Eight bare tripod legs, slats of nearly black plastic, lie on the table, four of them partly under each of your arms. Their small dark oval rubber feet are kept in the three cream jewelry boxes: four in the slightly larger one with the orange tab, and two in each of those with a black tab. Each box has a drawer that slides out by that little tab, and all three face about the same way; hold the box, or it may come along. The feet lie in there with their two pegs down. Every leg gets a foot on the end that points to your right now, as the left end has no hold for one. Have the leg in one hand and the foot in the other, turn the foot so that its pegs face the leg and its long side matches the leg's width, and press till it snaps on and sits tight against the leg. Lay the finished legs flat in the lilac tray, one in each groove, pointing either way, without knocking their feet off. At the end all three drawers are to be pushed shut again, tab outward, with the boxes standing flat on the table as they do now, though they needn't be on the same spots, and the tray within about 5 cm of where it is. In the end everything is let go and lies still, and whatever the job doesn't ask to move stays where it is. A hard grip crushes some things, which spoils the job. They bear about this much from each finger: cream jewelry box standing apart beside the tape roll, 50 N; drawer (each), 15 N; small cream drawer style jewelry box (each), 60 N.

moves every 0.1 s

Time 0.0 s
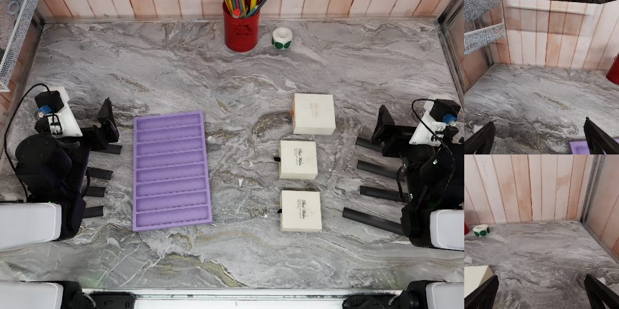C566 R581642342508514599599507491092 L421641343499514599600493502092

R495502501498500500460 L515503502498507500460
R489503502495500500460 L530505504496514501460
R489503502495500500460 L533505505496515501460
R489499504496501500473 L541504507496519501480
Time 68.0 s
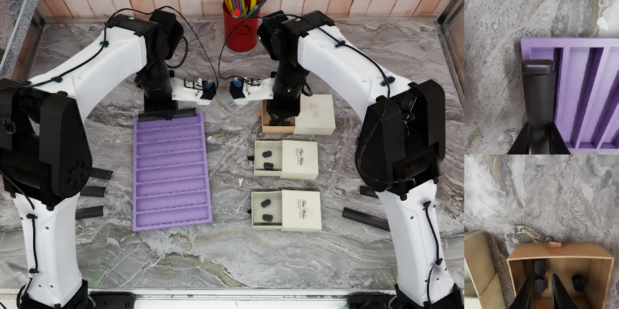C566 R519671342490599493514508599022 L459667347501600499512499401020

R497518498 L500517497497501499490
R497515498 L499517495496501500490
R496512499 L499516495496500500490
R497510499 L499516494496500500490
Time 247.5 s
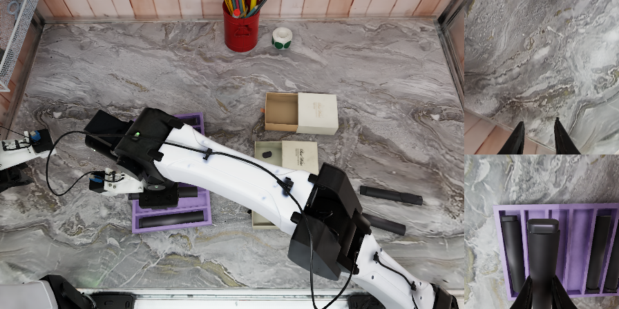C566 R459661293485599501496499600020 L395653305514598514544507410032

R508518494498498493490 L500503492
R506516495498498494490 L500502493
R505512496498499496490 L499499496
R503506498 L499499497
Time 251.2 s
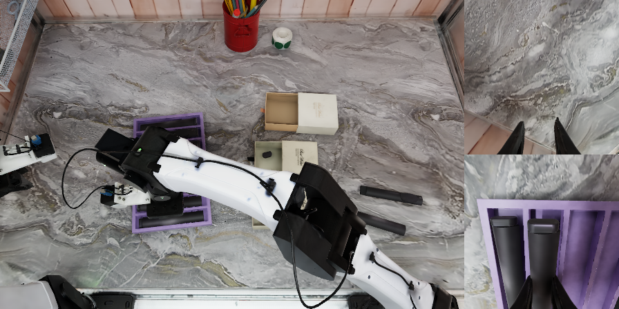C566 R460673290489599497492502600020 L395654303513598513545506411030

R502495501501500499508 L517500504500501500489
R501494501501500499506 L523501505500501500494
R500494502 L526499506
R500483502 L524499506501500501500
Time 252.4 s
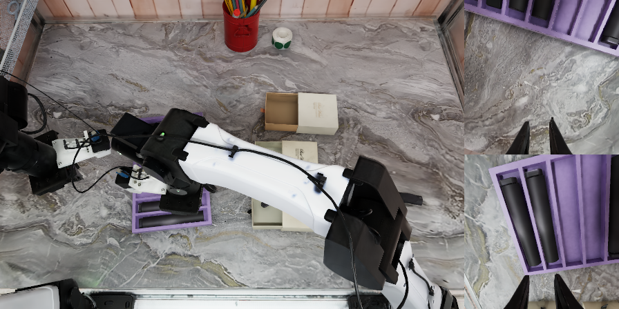C566 R472660289491600497518505598027 L420655306515598511539504408022

R529497509503532499500 L522500507
R529495509503532500500 L522500507501499502500
R530496509503532500500 L522500508
R529497510503532500500 L522500508501499501500
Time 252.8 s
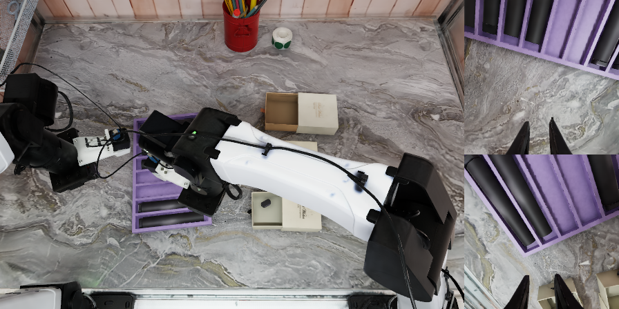C566 R482659291492600499546504589027 L429655307515598511537504407022

R528499510503532499500 L522501509
R527500509503532499500 L522501509501499501500
R528501508502532499500 L522502511
R529501508502532499500 L523501512501499501500
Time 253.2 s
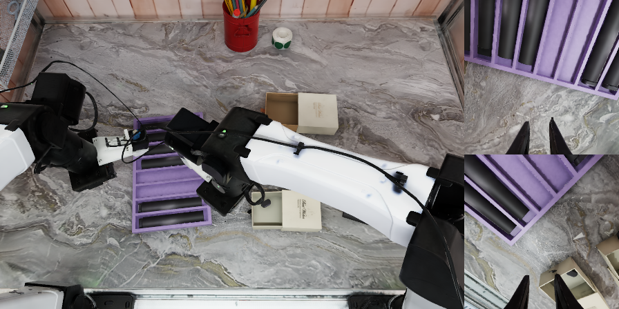C566 R490658293493600501569504572027 L437656308515598510536504407022

R530500509502532499500 L523500513
R530501509503532498500 L524498515503499501500
R531501508503532498500 L524497516503499501500
R532502508502532498500 L524497517503499501500
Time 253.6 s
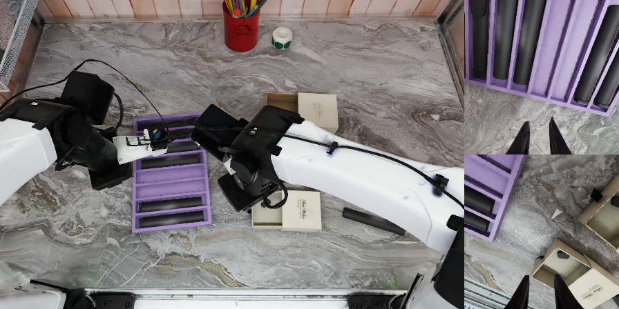C566 R499658294494600502586504552027 L444657308515598509535503406022

R533502508502532498500 L524498517503499501500
R533502509502532498500 L525498516503499501500
R532502508502532497500 L525498516503500501500
R532502507502531497500 L526497516503500501500
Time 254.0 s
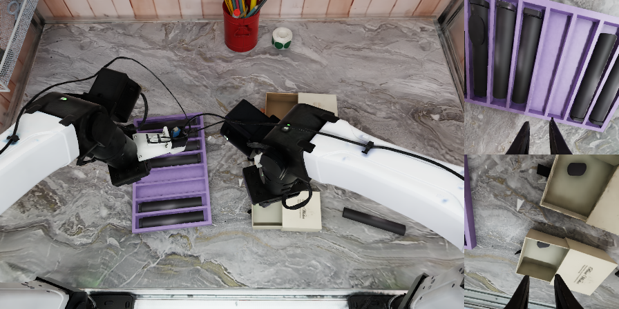C566 R510658297496600502598504520027 L453658310515599508533503406022

R533503507502531497500 L526497516503500501500
R535503506502531497500 L526498516503499501500
R535503507502531497500 L526498515503499500500
R534503507502531497500 L526499515503499500500
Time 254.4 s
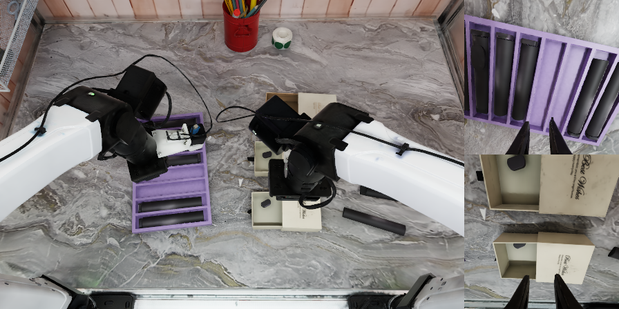C566 R521658299497600503600504491027 L461658312514599508532503405022

R534504507501531497500 L527498515503500500500
R535504506501531496500 L528498516503500500500
R535504506501531496500 L528499516503500501500
R535504505501530497500 L528499515503500501500
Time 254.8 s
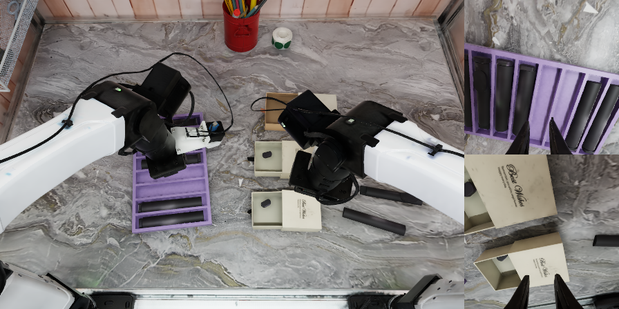C566 R532658301497600503592503462027 L470658314515599508530503405022

R535504505501530497500 L528499514503500501500
R536504504500530497500 L527499514
R535504504500530496500 L527499514503500500500
R535505503499530496500 L527500513
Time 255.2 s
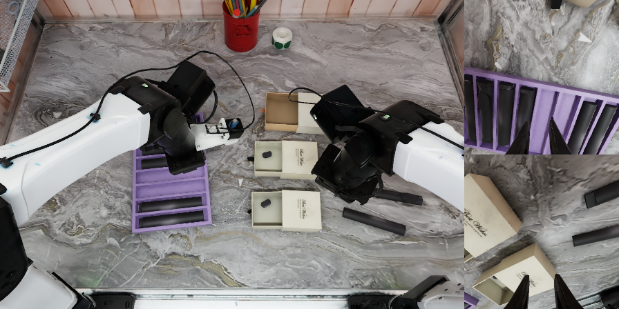C566 R543658303498600503577504436027 L478658316515599509529504404022

R535505502499529497500 L527501512502501501500
R534505501498529497500 L528501513
R533505500498529497500 L528501512
R533506500498529497500 L527501511501500501500
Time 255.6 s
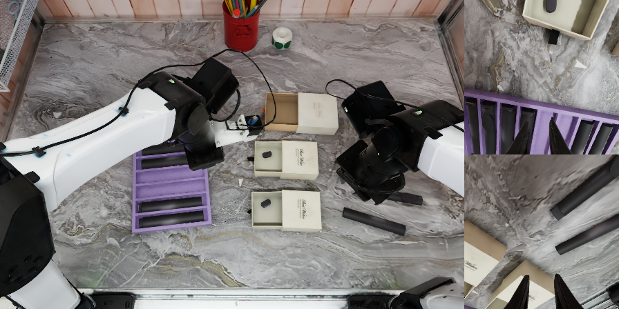C566 R555659304499600503555503417027 L487659318515598509528505404022

R535508499497529497500 L526501510
R536509499498529498500 L526502509501501501500
R535509500498529498500 L526502509
R534510500498529499500 L526503509
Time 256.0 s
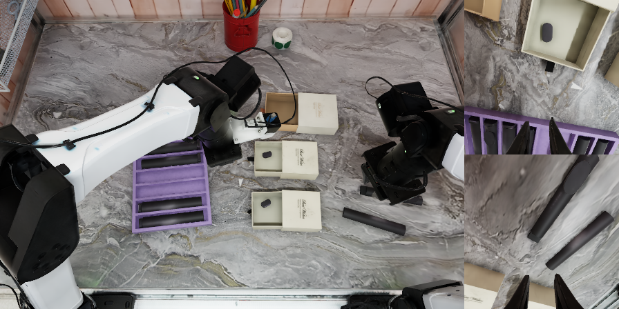C566 R567661304499600501528502404027 L495659320516598509526505404022

R533510501498528499500 L527502509501501502500
R530510500498527499500 L525503509
R526510500498523498500 L522503507
R521509500498520498500 L517503506
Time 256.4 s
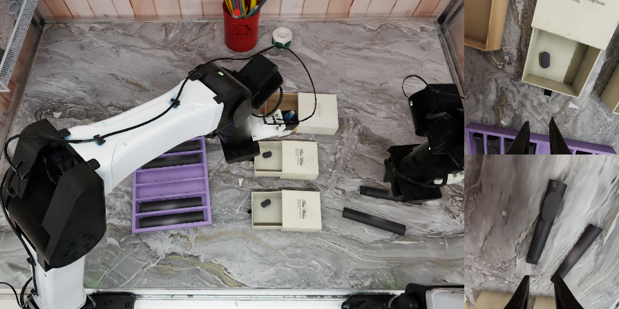C566 R578662305499600502502502400027 L503659322516598509525505403022

R514508499498513498500 L510503505
R513509498497512499500 L509503505501501502500
R512509497497511499500 L508503505
R513509497497511499500 L510503505
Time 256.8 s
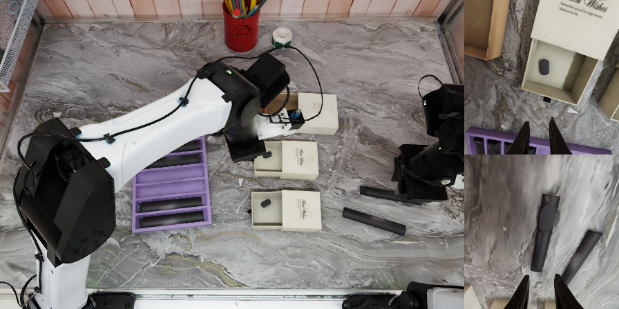C566 R582663305499600503492503400027 L505659322516598509525505403022

R512509497496510498500 L511503505
R511509497496509498500 L510503505
R511509497496509498500 L510503505
R511509497496509499500 L509504505
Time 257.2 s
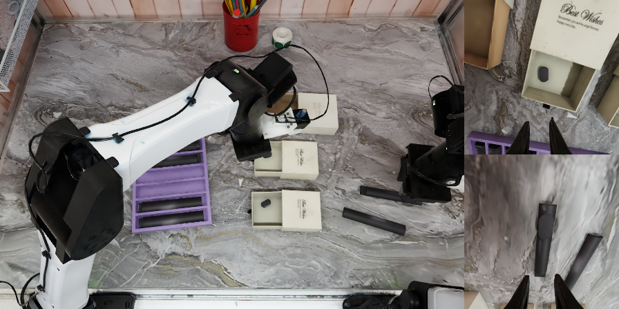C566 R585663305499600504483504402027 L508659323516598509524505403022

R508509496495507499500 L506504504
R505509496495504499500 L504504504
R503508496495502498500 L503503504
R503508496496502498500 L503503504
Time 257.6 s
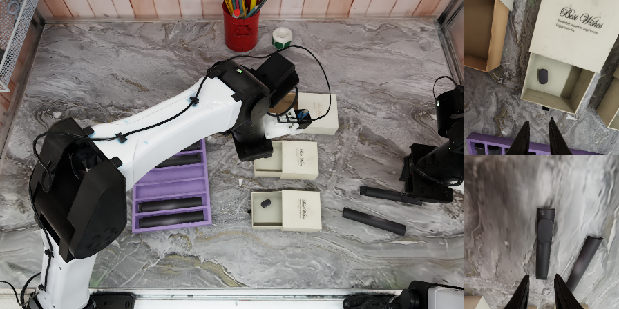C566 R586664305498600503480503402027 L509660323515598509524505403022

R503507496496502498500 L503503504
R503507496496502498500 L503503503
R503506496496502498500 L502502502
R503504497497501498500
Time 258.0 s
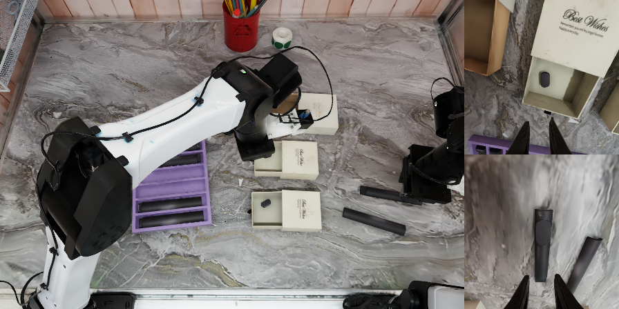C566 R586665304498600501479501402027 L509661323514599509524506403022

R503502498
R502501498
hold
hold
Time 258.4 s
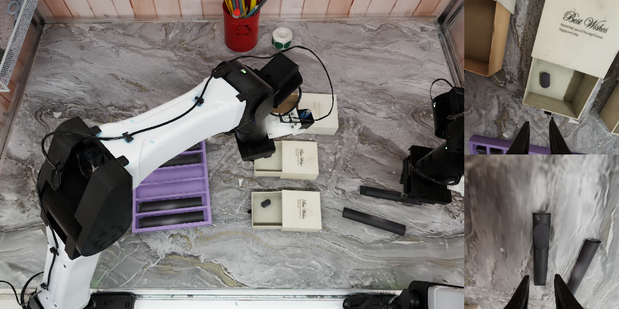C566 R587666304500600500478500402027 L510660323514598510524506403022

hold
hold
hold
R499507500500500500515 L508507500
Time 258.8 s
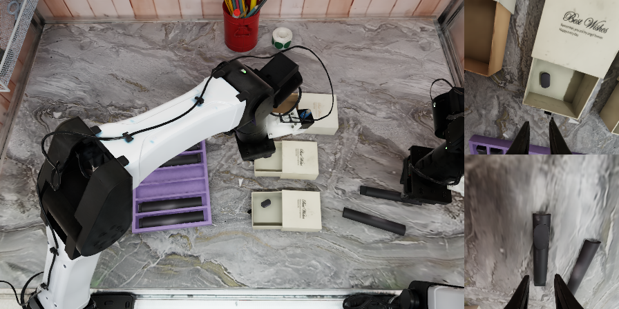C566 R587666304500600500478500402030 L510660324514598510524506403022

R498515499500500500515 L517514500
R498521500500500500509 L520522501500499499500
R498521503 L518524501
R499514507 L511517503
